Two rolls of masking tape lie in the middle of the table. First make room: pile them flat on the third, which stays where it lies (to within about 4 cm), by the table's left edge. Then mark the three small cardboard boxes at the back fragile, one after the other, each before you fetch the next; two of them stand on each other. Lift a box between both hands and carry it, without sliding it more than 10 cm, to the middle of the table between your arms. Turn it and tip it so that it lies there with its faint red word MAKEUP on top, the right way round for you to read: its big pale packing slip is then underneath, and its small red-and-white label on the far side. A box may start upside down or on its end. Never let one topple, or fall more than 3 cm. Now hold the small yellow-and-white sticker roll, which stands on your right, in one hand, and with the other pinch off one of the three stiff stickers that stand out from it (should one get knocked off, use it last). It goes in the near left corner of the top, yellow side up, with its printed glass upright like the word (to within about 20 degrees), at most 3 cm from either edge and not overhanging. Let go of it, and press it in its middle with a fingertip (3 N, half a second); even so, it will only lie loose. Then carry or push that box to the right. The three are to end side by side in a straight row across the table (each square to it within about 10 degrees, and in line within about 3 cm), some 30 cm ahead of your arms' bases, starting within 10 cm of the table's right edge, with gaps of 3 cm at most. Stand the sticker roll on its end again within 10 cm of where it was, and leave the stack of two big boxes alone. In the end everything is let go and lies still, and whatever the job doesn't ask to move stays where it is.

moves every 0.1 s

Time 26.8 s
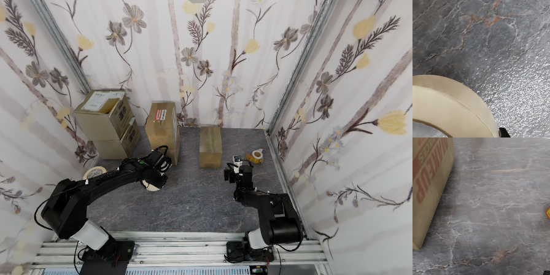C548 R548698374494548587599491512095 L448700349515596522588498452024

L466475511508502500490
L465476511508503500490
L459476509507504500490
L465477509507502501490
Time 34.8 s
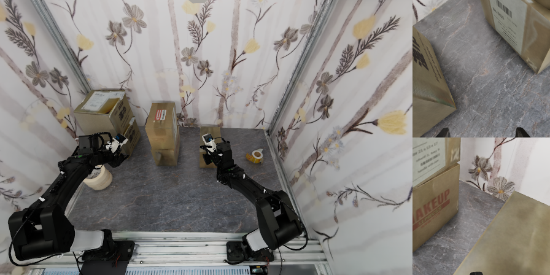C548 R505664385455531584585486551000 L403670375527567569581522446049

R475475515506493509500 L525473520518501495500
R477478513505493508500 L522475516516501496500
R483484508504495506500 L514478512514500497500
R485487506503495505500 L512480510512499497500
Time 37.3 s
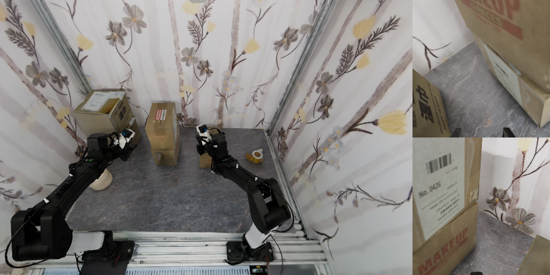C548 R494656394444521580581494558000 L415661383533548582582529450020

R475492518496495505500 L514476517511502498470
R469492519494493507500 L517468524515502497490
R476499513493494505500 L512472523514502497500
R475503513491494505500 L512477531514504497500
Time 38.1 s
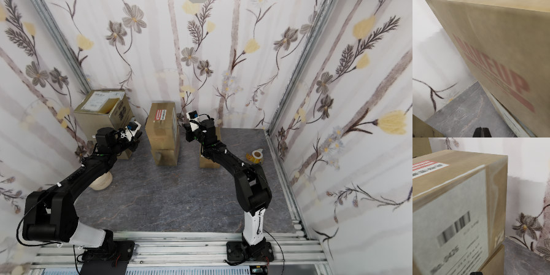C548 R477648407432516572574508567000 L423654397542529586579535450000

R478505512491495503500 L511479534508512497500
R480507511491495503500 L509485530506512497500
R483515509491497501500 L510492526504508498500
R483520510490499499500 L509495526503505498500
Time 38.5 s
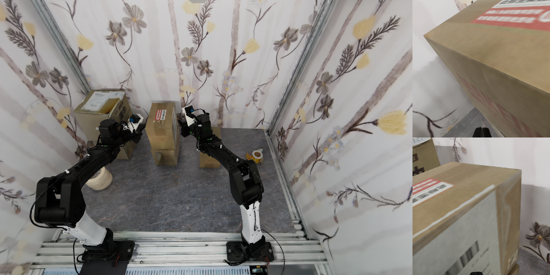C548 R470647411429516568570514570000 L427649406550523583575536445000

R482521509492500498500 L511499524502502499500
R481520508493500498500 L513501521
R477516497495497498500 L525502510500505499500
R473511488496494499500 L532501501500509498500
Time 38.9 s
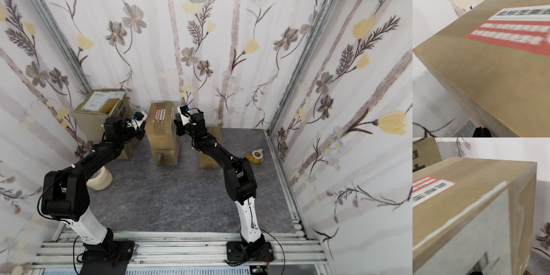C548 R464649414427517567569517571000 L430649410551522583575536444000

R473507480497491499500 L532500495499511498500
R469503474497488499500 L538498492499515498500
R471496473497488499500 L536490490499515499500
R472488472497488499500 L535482489499515499500
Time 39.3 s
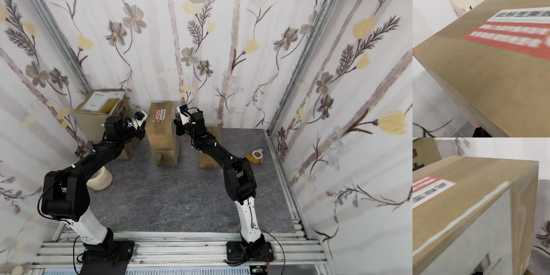C548 R464648414428519566569518570000 L431649410551523583575535444000

R472480471498488499500 L535473487500515499500
R472473470498487499500 L535465486500515499500
R474469465499485498500 L537464481501515500500
R475466460500483498500 L538464476501516501500
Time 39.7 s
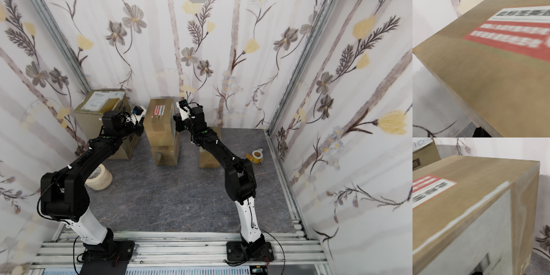C548 R464641414428521566569518570000 L431642410551525582575534443000

R480478449498480496500 L540475463500516503500
R484487439497477494500 L541484454499516504500
R489488429497475493500 L541488445501516505500
R491486423498473493500 L540494441501516505500
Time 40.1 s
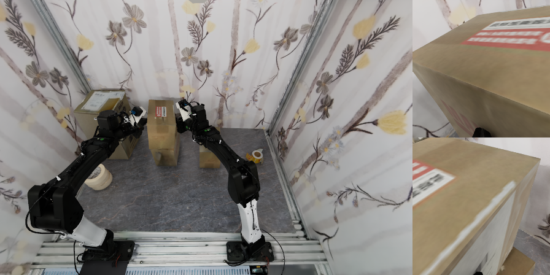C548 R466641407426530561567517573000 L434636399553527581572536441000

R489484429500474496500 L536500452500515505500
R490482429501474497500 L533505455499514505500
R492483429502475497500 L532509455498514505500
R491484434502476498500 L530512459497513505500
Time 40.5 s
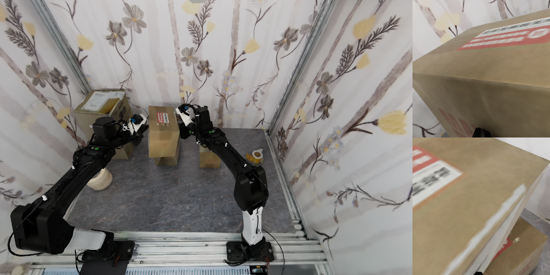C548 R469641396423538552560515579000 L438635386555528579568540438000

R492480432502476499500 L529509457497513505500
R494478430503475499500 L528507455498512505500
R492480438502477500500 L526510463497512504500
R494481437502477500500 L525510463497511504500
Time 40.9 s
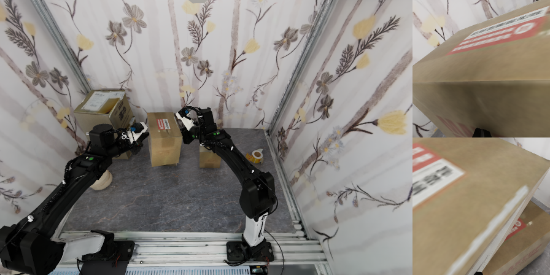C548 R472640386421542545554511583000 L441634374556530577564543436000

R496482436502476500500 L524510462496510504500
R500488431502475498500 L526515457495509504500
R502488428502473499500 L526513454495507503500
R503490431502473499500 L525514458497506503500
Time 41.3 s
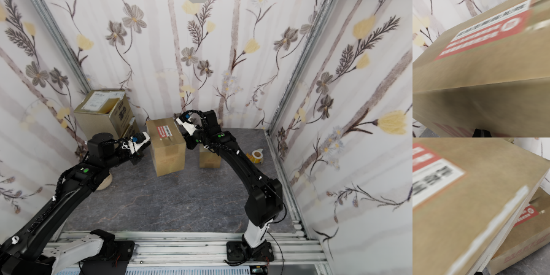C548 R475639376420547538546507589000 L446636361558534574560544433000

R502495435502473500500 L523515464497505503500
R501501441501475500500 L521514473498503502500
R501506443500475500500 L520512480500501500500
R500509448499476501500 L519509485
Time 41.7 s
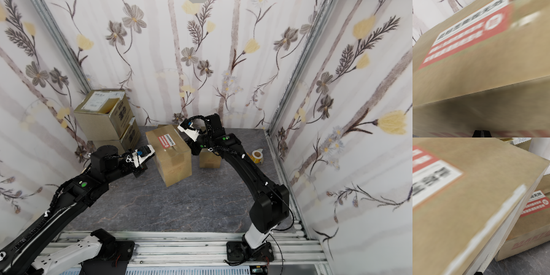C548 R479642369419550530536502593000 L451641350558538572557544431000

R500510450498476501500 L518505488503499498500
R499514453497477502500 L518503491504499497500
R499517455496478502500 L518503493504498497500
R499521457495478501500 L519505496504498496500
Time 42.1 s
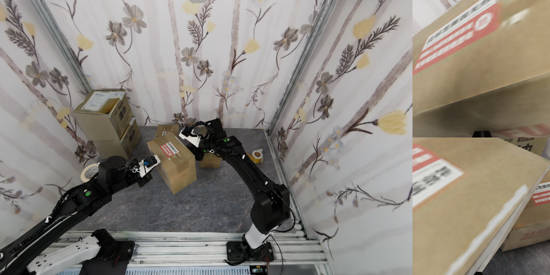C548 R481649365418553522526500597000 L455649344556542571556544430000

R500522459494479501500 L520505498504497495500
R500524460494479502500 L521508501504496495500
R500528460493479502500 L522510502504495495500
R501531461492478502500 L521510503505495495500
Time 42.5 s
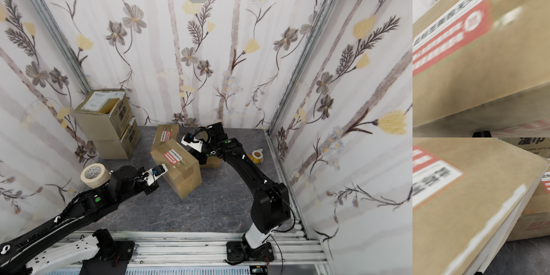C548 R484656363419557517518496598000 L460658340554546571555544430000

R501532462491478503500 L521509504505494494500
R501534461491478503500 L520506504506493492500
R502536461490479502500 L521503504506493491500
R503536463492480502500 L522503504506492490500
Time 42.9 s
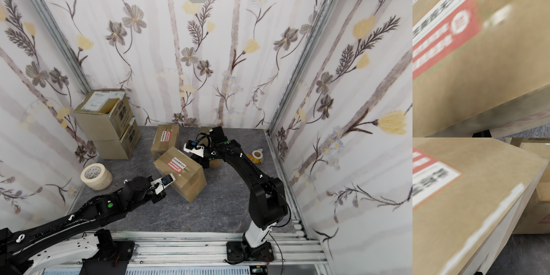C548 R486665362420559509506493600000 L465670336551549571555545429000

R504537465492481502500 L522503504506492489500
R503538467493482502500 L522504505506492489500
R502538470494484502500 L521503506507493488500
R500536470493487502500 L518500508507494488500
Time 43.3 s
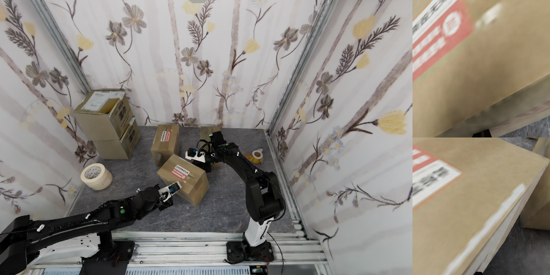C548 R488676361421561502495490599000 L469681333548551571556545430000

R499534471493489503500 L516497509507495488500
R497530471491491503500 L514493511508496488500
R497529471489493503500 L514492512508498488500
R497529472488494503500 L513492512508498488500
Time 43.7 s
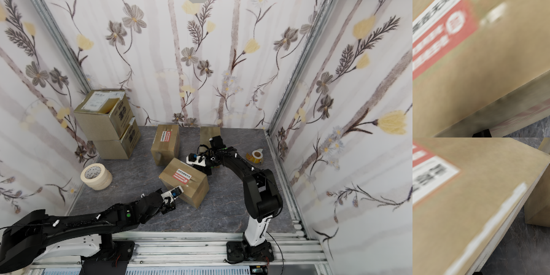C548 R488683361421561502492486599000 L470688332548550572557544431000

R498532471487495502500 L511497511506498490500
R499528472487495501500 L508497508505498492500
R501522474487495501500 L505496506505498493500
R506518479488496499500 L498502499502498498500
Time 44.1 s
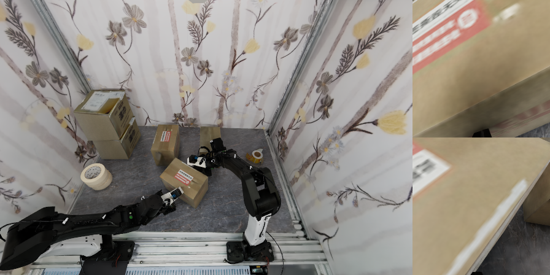C548 R489687363420559503492485599000 L471690333549547573559544432000

R511516486490498497500 L492508495499498502500
R511513486490498497500 L492508495498498503500
R513503489492498498500 L491506494498498504500
R514495492495499499500 L490506494498498504500
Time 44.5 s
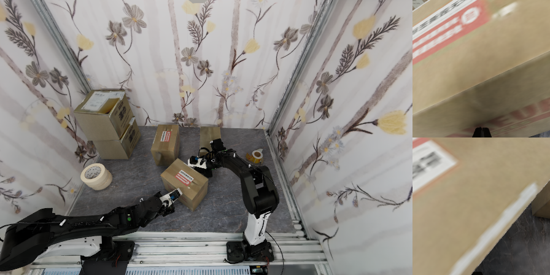C548 R490689362421561500491488599000 L470690331550547573559543432000

R515492494496499499500 L489507494498499505500
R514494492495500499500 L490508495498498505500
R512494491495499499500 L492506496498499505500
R512496491495499499500 L494503496499500504500
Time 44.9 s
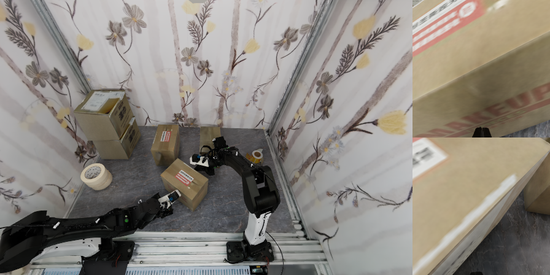C548 R493687364421562501492487599000 L468690329549548573559544432000

R513496492495500499500 L495500496
R513497492495500499500 L497498496500500502500
R513497492495500498500 L498498496500501502500
R511497491495500499500 L498499498
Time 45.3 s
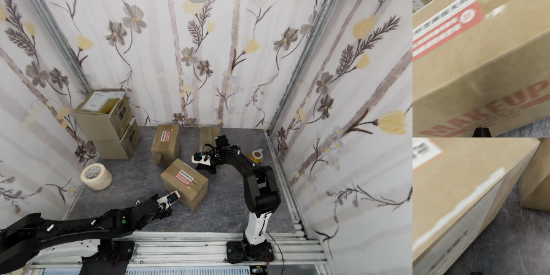C548 R495686365421562502492487599000 L468688328551547572558543431000

R509498490495500499500 L498500499
R507501489495500499500 L498502499
R506501488495499499500 L498503500
R506501488495499499500 L498502501
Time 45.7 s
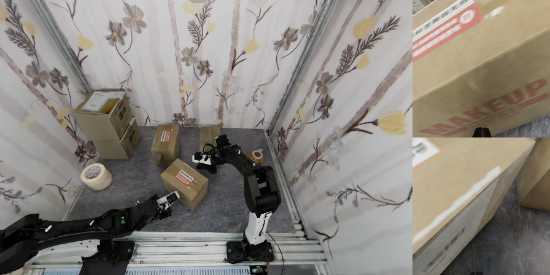C548 R495686365422562502493487599000 L468688327551547572558544431000

R506501488495499499500 L499502501
R505500490495500499500 L499502501
R504499492496500499500
R502498494
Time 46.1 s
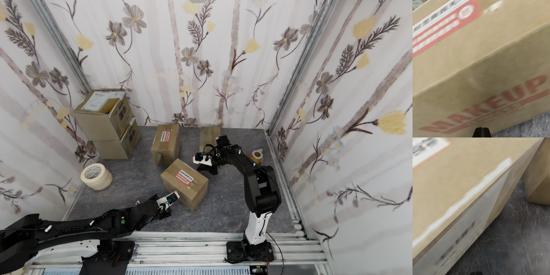C548 R497687363422563500492491599000 L467689327550548572557544431000

R501498496
R500497498 L501498501
R500497499 L502498501
R500497500 L501498501
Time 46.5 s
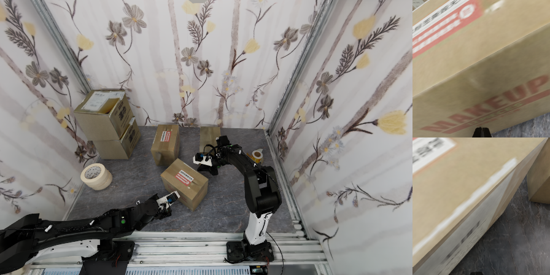C548 R497686363423563499492492599000 L467689328549548572557545431000

hold
hold
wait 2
R504498501 L494497497501501500540
R508494502 L488495493502502500540
